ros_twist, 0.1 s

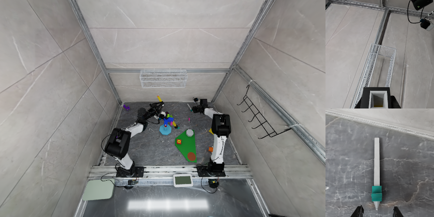R 584 -290 68, 66 18 -73, 28 -96 1, 37. L 424 67 319, 61 -77 19, 1 -23 -97, 27. Camera -122 65 910, 65 -1 -76, -1 -100 0

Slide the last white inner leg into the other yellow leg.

right_twist: {linear: {x: 0.029, y: 0.007, z: -0.069}, angular: {x: 0.00, y: 0.00, z: 0.00}}
right_gripper: {position: 0.036}
left_twist: {linear: {x: 0.000, y: 0.000, z: 0.000}, angular: {x: 0.00, y: 0.00, z: 0.00}}
left_gripper: {position: 0.000}
